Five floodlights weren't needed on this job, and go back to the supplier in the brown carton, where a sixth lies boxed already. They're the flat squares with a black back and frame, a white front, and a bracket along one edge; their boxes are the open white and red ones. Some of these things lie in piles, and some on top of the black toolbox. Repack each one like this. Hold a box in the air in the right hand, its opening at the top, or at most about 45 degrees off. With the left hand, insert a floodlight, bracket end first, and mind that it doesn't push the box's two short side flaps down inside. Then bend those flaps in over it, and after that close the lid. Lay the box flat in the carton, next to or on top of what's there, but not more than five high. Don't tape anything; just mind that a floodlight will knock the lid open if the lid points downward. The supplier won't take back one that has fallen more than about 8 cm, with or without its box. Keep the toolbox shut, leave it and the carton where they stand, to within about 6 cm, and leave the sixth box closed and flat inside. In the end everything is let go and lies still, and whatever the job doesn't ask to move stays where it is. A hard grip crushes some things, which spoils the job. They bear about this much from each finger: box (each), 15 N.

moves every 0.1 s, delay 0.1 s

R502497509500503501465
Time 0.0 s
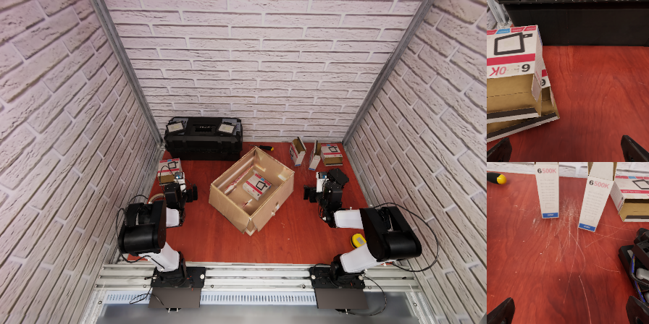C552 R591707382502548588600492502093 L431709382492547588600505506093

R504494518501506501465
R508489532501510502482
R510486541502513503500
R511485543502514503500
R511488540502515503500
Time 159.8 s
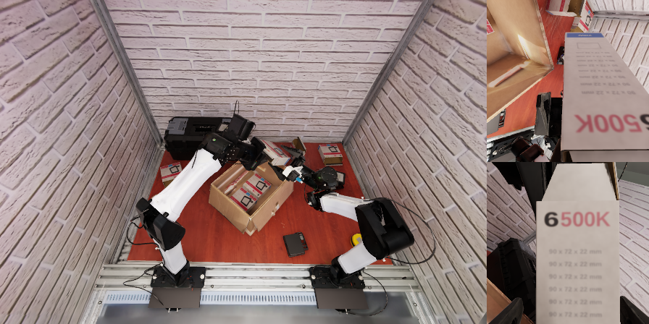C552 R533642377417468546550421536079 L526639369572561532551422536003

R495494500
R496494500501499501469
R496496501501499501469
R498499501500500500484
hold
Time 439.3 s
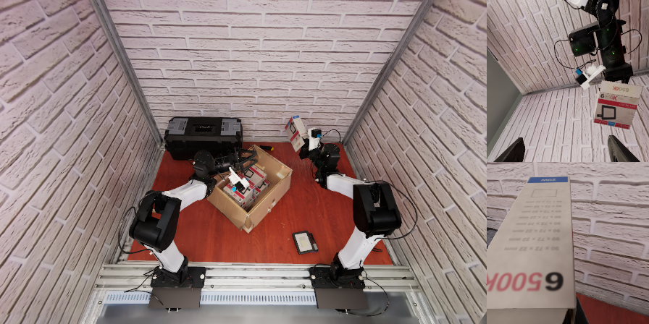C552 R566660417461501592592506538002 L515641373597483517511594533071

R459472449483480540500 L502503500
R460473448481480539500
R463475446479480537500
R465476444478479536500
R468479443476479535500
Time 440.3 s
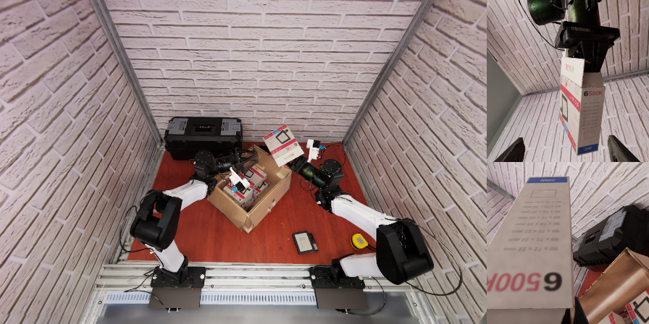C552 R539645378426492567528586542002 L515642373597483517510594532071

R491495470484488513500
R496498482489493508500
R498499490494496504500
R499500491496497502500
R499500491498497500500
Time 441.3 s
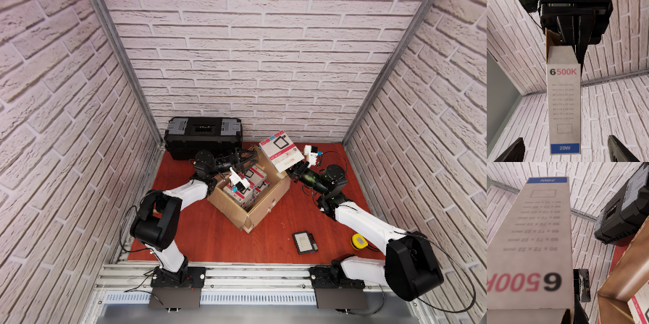C552 R537643371420491560514594532002 L515642373597483517510594533071

hold
hold
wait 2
L506498504500501500500
L513496507499502501500
L519494509
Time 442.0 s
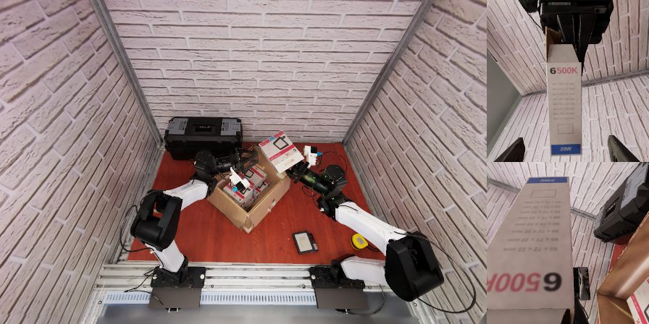C552 R536644371420492560514594531002 L518642374597484515511594532071

L522492508
L520494507
L518497508
L514498509499497501500
L509499508499497501500
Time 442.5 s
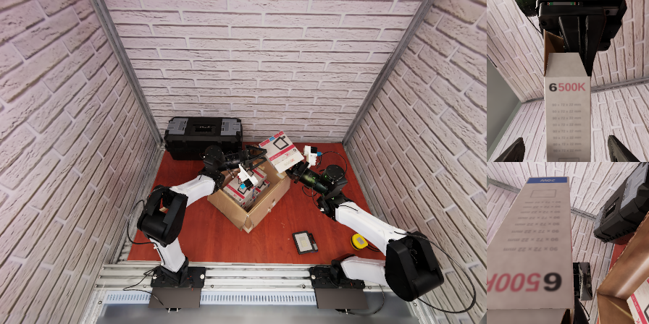C552 R536644371420492560514594531002 L525640375598484512511594532071

L507498508
L507498507
L508497507
L509497506
L509497507
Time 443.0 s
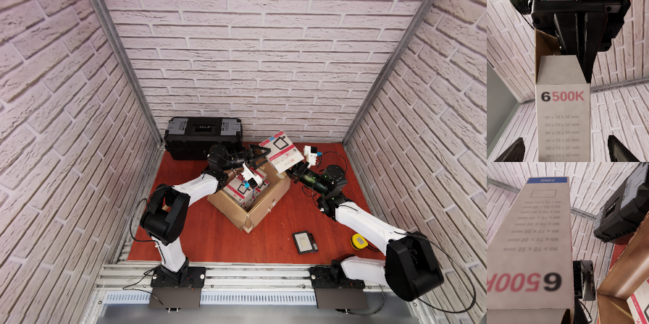C552 R536644371420492560514594531002 L528640375598484513511594532071

L507497507
L504498506
L501498505
L500498505
L500497504
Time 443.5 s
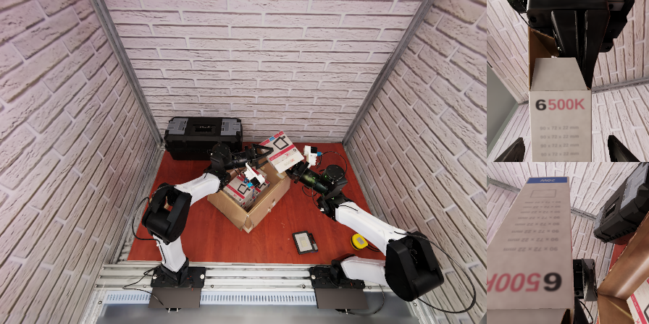C552 R536644371420492560514594531002 L530640376598485513510594532071

L500497504
L500497504
L500498502
hold
hold
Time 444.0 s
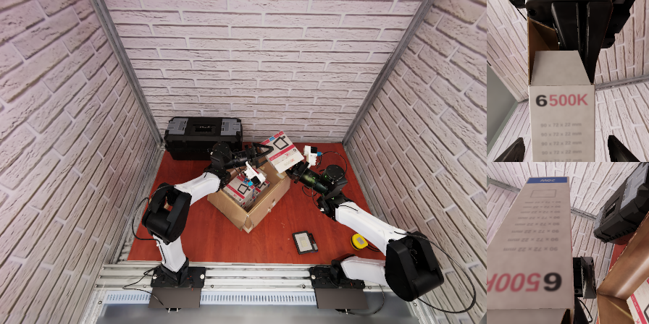C552 R536644371420492560514594531002 L530639377598485515510594532071

hold
hold
L500499500500500499465
L500500500500500499465
L500499500500500499481
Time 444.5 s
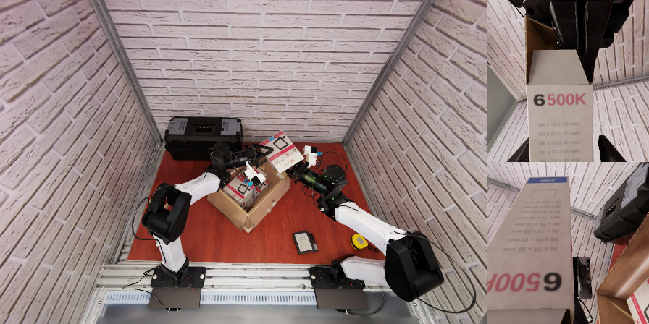C552 R536644371420492560514594531002 L530639377598485515510594532038

hold
hold
hold
hold
hold
hold
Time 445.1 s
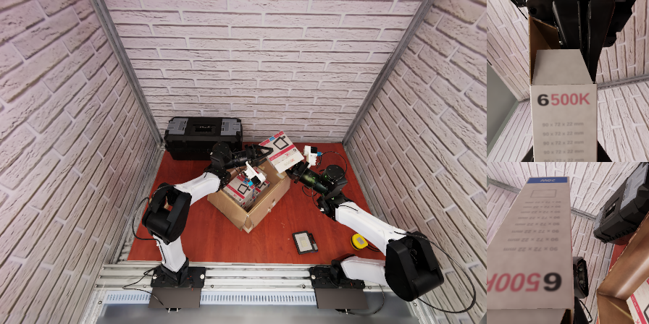C552 R536644371420492560514594532002 L530639377598484515510594532038

hold
R499500500500500500540
R499500500500500500540
R500500500500500500525
hold
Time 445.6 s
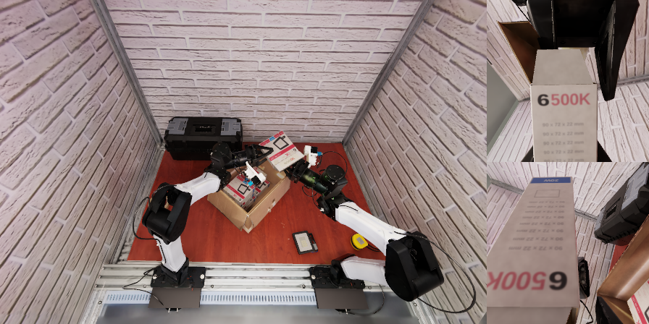C552 R536643371420491560514594532044 L530638377597484515511594532038

hold
L500502500
L500503500
L500503500
L500503500
L500503500
R510503492 L500502500
R521504484 L500502500
R529505477
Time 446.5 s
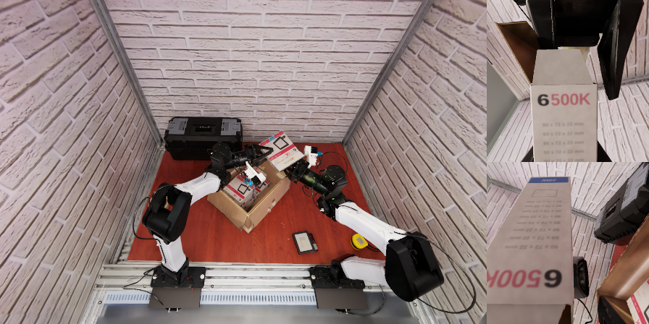C552 R539644369421492560514594532045 L530639377598484515510595531038

R532503473
R529505472498498501500
R528510472496497500500 L500498499
R527513472494496500500 L500498499
R527514473494496500500 L500498499
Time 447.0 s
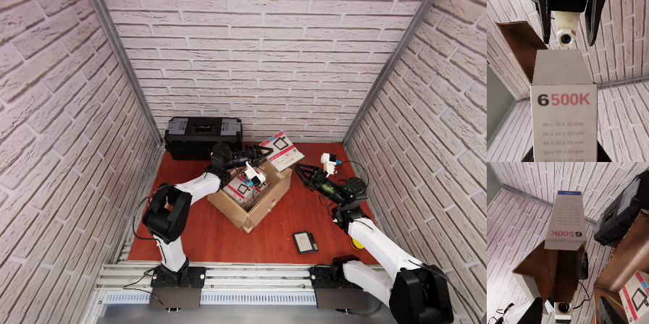C552 R555643359423488563515592536045 L530640377598485516510595531038

R516513480494495500534 L499498499494502499500
R505512487493495501534 L499498499486503497500
R496509495494495501517 L500498499469506495500
R495508501495497502500 L500498499456508493500
R495506504496498502500 L500497499446510491500
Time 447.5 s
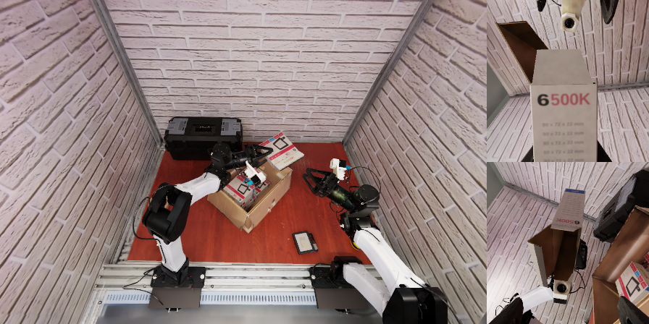C552 R558644356422489561514592536079 L530640377598485515514598511038

R495503506498498502500 L500497499441511490500
R495499505 L500497499439511490500
R495495505502499502500 L500498499438512490500
R496492505503500502500 L500498499437512490500
R496489506504500502500 L500497499437512490500
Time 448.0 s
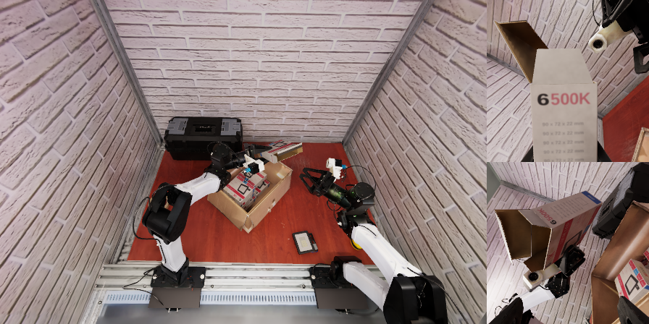C552 R556646358420489559513593535079 L530640377598484515522579443038

R497488508504501502500 L500497499437512490500
R497487508504501502500 L500498499437512490500
R497486508504502502500 L500498499437512490500
R497486508504502502500 L500497499437512490500
R499488507503502502500 L500497499437512490500
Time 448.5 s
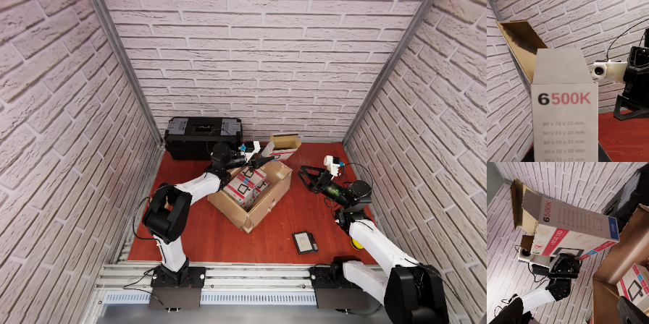C552 R554644360420487558512592538079 L530640377597484516518516403038

R500491505502502502500 L500498499437512490500
R501492503 L500497499437512490500
R501493502 L500498499437512490500
R501493502 L500498499437512490500
R501494502 L500497499438512490500
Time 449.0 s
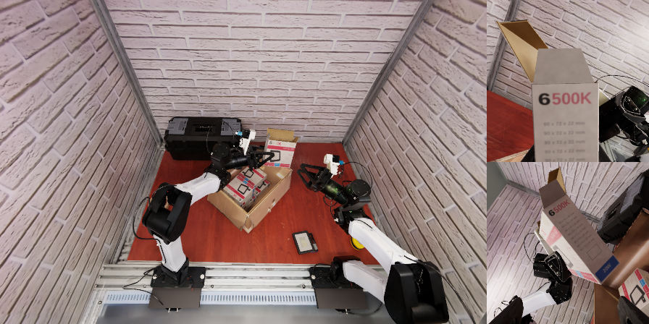C552 R554643361420485559512591539079 L530640377597484516504443418038

R500494502 L500497499446510491500
R500496501 L500498499453509492500
R500498501 L500498499469506495500
L500498499482504497500
L500497499491502498500
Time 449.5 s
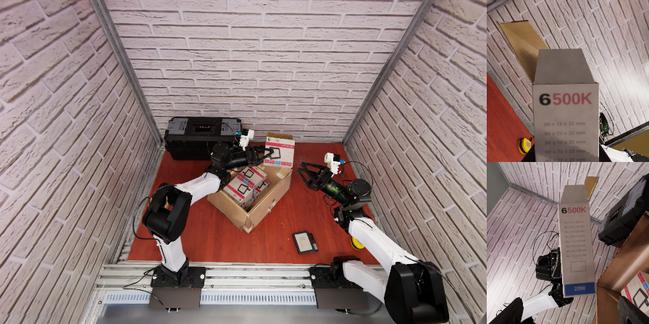C552 R554642362421484559511591539079 L530640377597484516493410457038

L500497499496501499500
L499497499
L499497499
L500497499
L500497499
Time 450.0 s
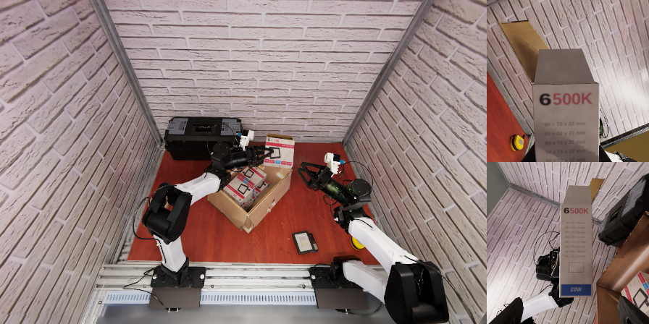C552 R554642362421484559511591539079 L530640377597484516492408461038

L500497499
L499497499
L500497499
L500497499
L499497499
L500497499
L500497499
L499497499
L500497499
L500497499
L500497499
L500497499
L500497499
L500497499
L500497499
L500497499
L500497499
R495501503499498500500 L499498499
R490501507 L499498500
R486502510498497499500
R485501510498497499500
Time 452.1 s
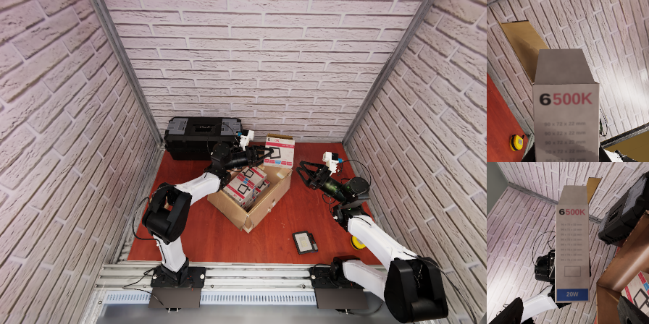C552 R551642363419485557510592538079 L530640377597484516492408461038

R486499511
R486500512
R486501512
R487501513
R487501513499503499500
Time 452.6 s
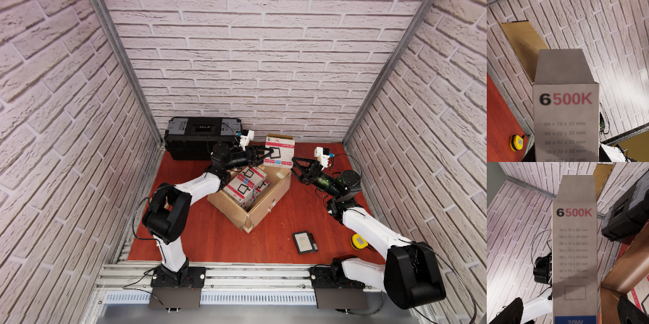C552 R545641367418485555509592538079 L530640377597484516492408461038

R487502514498503499500
R488503513498503499500
R490504513498503499500
R492504511498503499500
R495504508498502499500
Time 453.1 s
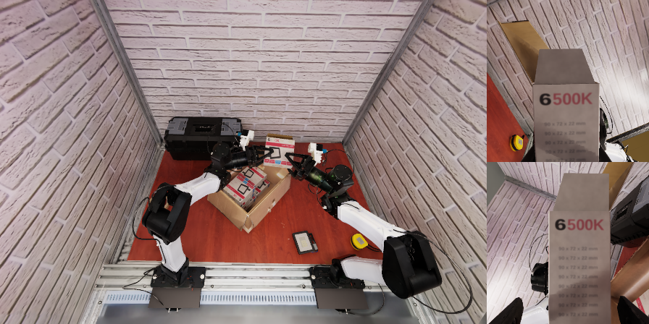C552 R540640371418485556509592539079 L530640377597484516492408461038

R495504507
R495504507
R492505507
R492505507
R494505506
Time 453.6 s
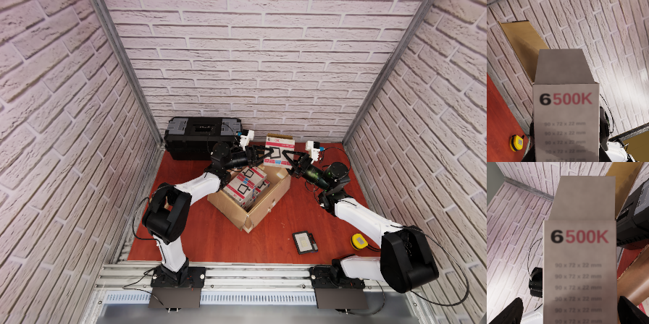C552 R537639373418485556509592539079 L530640377597484516492408461038

R498506505498502499500
R499506503498502499500
R499506502498501499469
R499506502498501499469
R499506502498501499484
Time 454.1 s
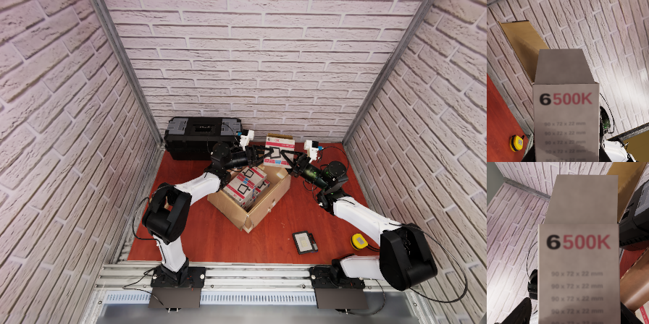C552 R537639374419485556510592539049 L530640377597484516492409460038

R499506502
R500505501
R500504501
R500503500
hold
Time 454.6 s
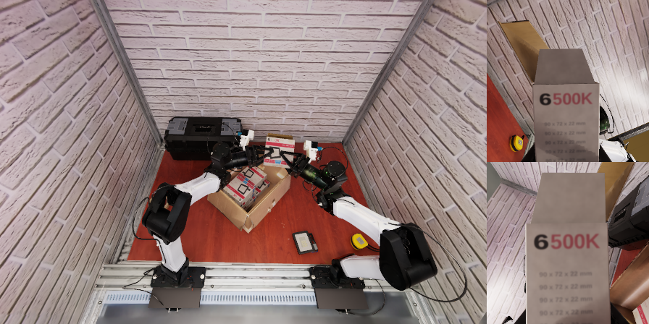C552 R537640374419486557511592537049 L530640377597484516492409460038

hold
hold
R500501499500500500486
R500501499500500500486
R500501499500500500493
R500503500
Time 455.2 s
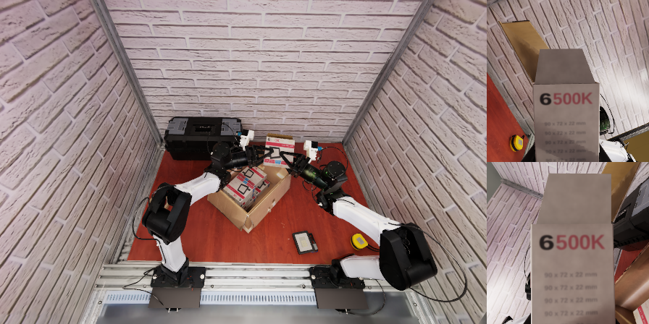C552 R537640374419486557510592538038 L530640377597484516492408461038

R500503500
R500503500
R500503500
R500503500
R500503500
R500503500
R500502500
R500502500
R500502500
R500502500
R500502500
R500502500
R500502500
R500502500
R500502500
R500502500
R500502500
R500502500
R500502500
R500502500
R500502500 L500500500500500500524
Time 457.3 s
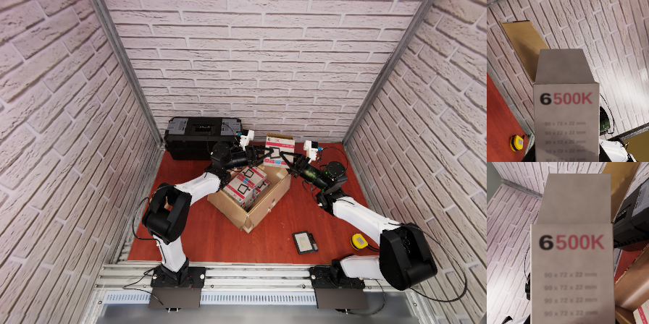C552 R537640374419485557510592538038 L530640377597484516492408461038

R500502500 L500499500500500500524
L500500500499500500514
R500493500
R500492500
R500493500
R500493500
R500493500
R500493500 L488503499
R500493500 L476505497
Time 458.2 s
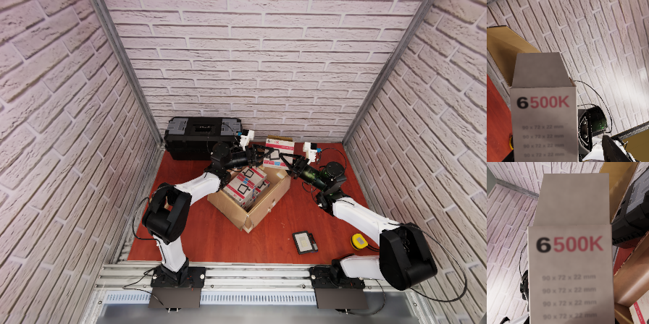C552 R537642374419488558511593535038 L530640376597484516491408461061

R500493500 L466507493
R500493500 L460509491
R500494500 L461510489
R501495500 L463512487499503501500
R507497499505501497500 L481503484499503502532
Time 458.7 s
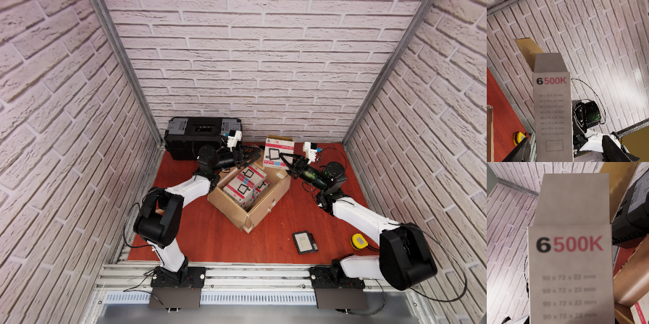C552 R537642374419488557511593536038 L515640376597482518491409459061

R513500498509501494500 L499492480499502503532
R525506493516502487500 L521482468501499508518
R534511488522503481500 L536481458502497514500
R537516480526502477500 L545505454504494521500
R535519476528501475500 L546533459505491527500
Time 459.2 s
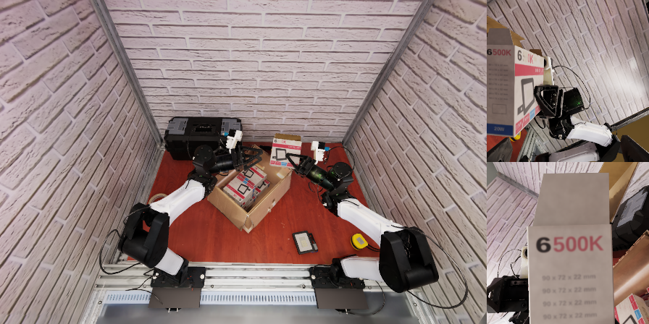C552 R547643374421488560527582551038 L522626359598485514494414450092

R531523473528500474500 L544569467505489534500
R529525471528499474500 L543588473506489539500
R527524469529498473500 L537589474511492542500
R526523468530498473500 L532582472516495543500
R520521470526497477500 L527574475521500542500
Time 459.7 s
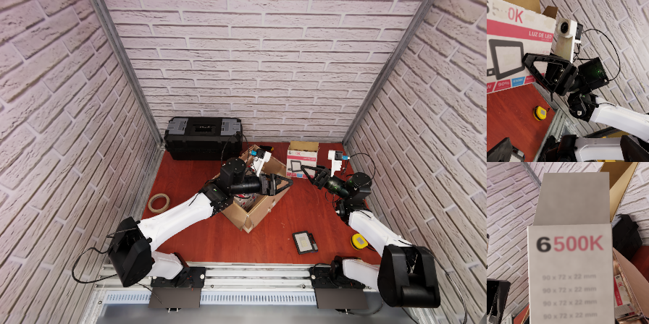C552 R562650367421493561551548572038 L541644341597518518525425439092

R514520472521497480500 L525571477523504542500
R505515479513496487500 L521574479524508542500
R500511485507496492500 L519575477524510541500
R497510491501497497500 L517578475525513541500
R498511494 L516579474525514540500
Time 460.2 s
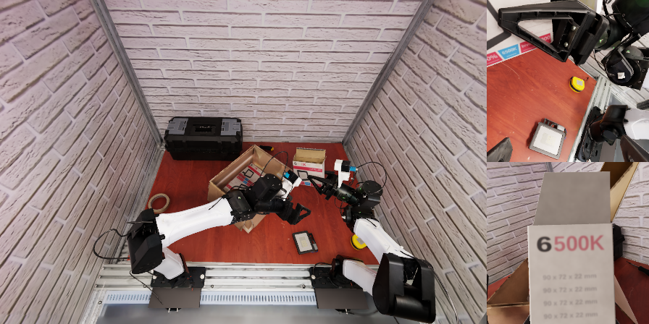C552 R566653361419494558555522580038 L555662328585550518540461417092

R499511495497499500500 L514585476525515539500
R499511495497499500500 L512590478524515538500
R500508496 L508595481523515535500
R500504497 L506596484522515531500
R501501499 L501583488518513526500
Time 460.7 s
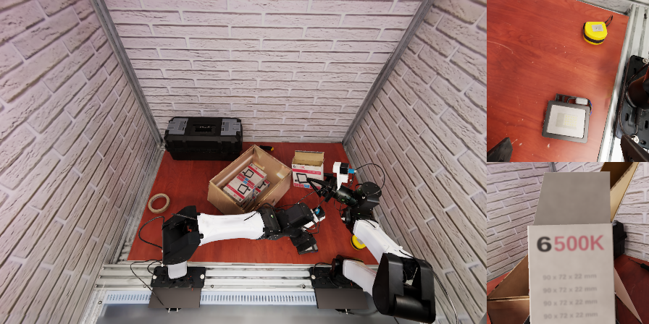C552 R566655360418495557555523581038 L564691317564574520529501404092

L501569492515511521500
L498543497511508514500
L498525500507505508500
L497513502504502505500
L496511501503501504500
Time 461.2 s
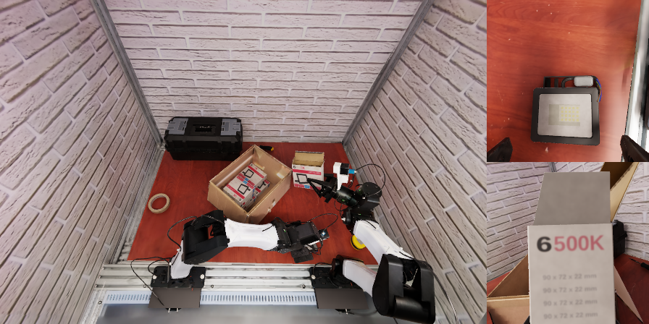C552 R566655360418495557555524580037 L565705315555580524519516403092

L495513500502501505500
L494514499501501506500
L494514498500501505500
L494513498500501505500
L494510498499501504500
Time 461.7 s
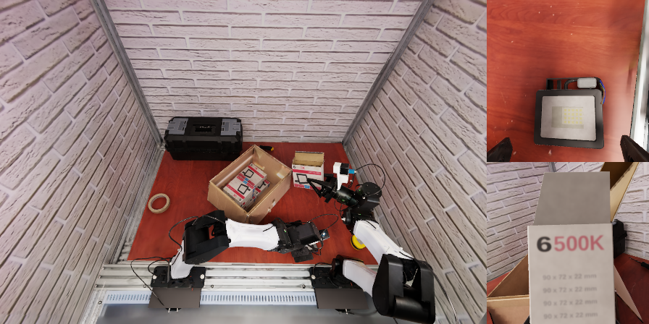C552 R566655360418495557555524580037 L565706316554580525518518403092

L495507498499500503500
L496505499
L497504499
L498503499
L498502500
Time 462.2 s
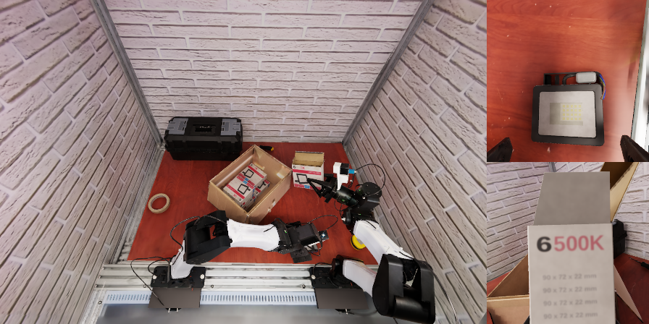C552 R566655360418495557555524580037 L564707316553581525517518403092

L499502500
L499502500
hold
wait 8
L500505500
L500510500
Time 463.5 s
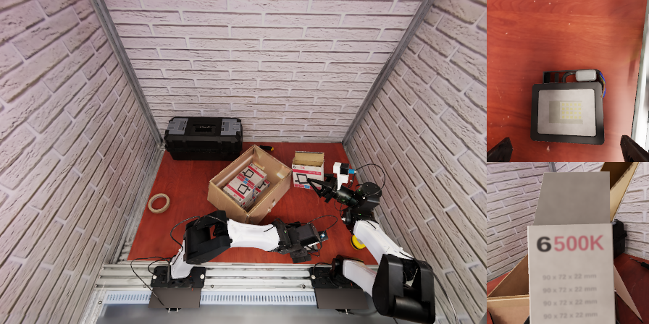C552 R566655360418495557555524580037 L563708315552582524517518403092

L500514501
L502514502
L504510502
L506507502501501497500
L507504502501501497500
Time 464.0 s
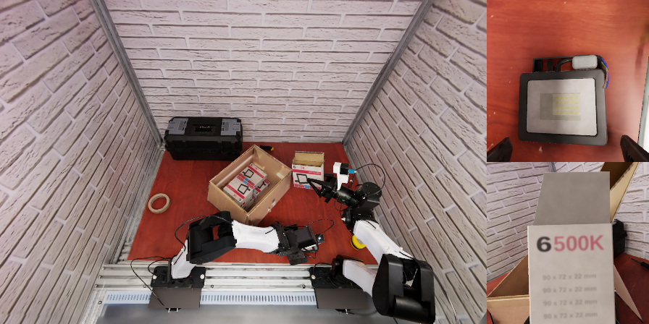C552 R566655360418495557555524580037 L562715315550583524517518403092

L507504501501501497500
L506504501501501497500
L505505501501501497500
L505504501501501497500
L505501501501501497500
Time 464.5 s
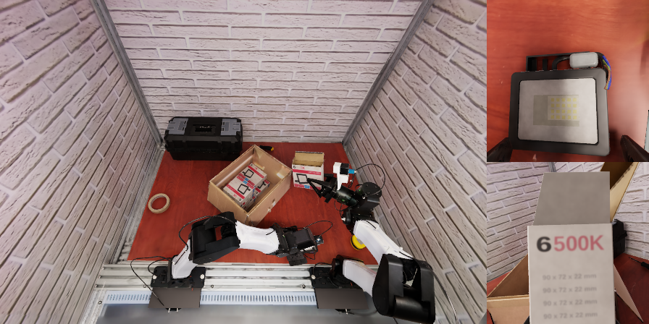C552 R566655360418495557555524580037 L562719315550583524517518403092

L505497502501501497500
L505495502501501497500
L505496502
L504496502
L504496501
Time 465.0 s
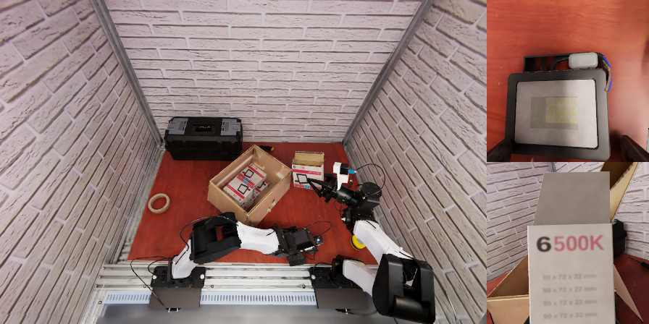C552 R566655360418495557555524580037 L563719315552582524517518403092

L502497501
L501498501
hold
L500499503
L499499506
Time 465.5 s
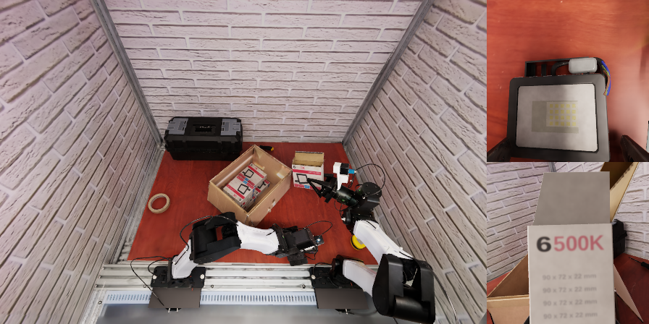C552 R566655360418495557555524580037 L563719315552582524516518403092

L498500508
L498500508
L499500505
hold
hold
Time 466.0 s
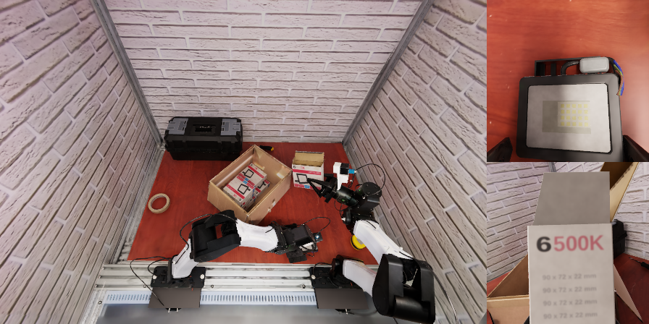C552 R566655360418495557555524580037 L563719318553582524516518403092

hold
L500502501497500500500
L500504501495500499500
L500506501492500499500
L500507501491500499500
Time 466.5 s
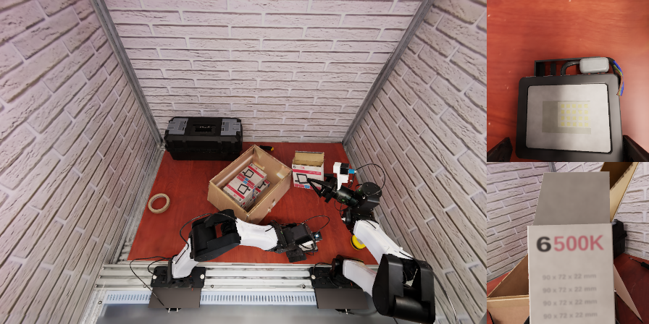C552 R566655360418495557555524580037 L563719318554582520516513402092

L500510500490499499500
L500511499489499499500
L501511498489499499500
L501508497492499499500
L502504496494499499500
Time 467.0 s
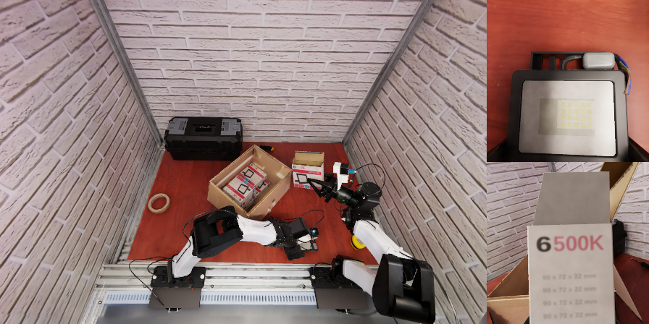C552 R566655360418495557555524580037 L562722319554583512516504401092

L502501496496499499500
L502501497
L501501498
L501501498
L501501498
